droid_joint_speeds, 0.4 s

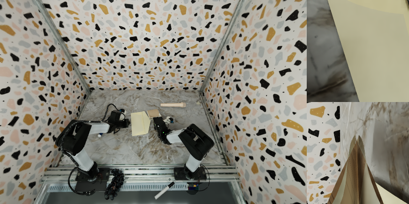R joints 38 98 33 40 24 101, 372 -95 92, 90 20 -38, -37 -7 -93, 2. L joints -21 100 42 10 15 -25, 362 123 23, 50 -46 -73, -15 -88 46, 0. Camera -126 -61 883, 64 -2 -77, -1 -100 1

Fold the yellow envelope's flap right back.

[0.23, 0.31, 0.18, 0.06, 0.20, 0.12, 1.00, -0.01, 0.00, -0.01, 0.01, -0.01, -0.01, 1.00]
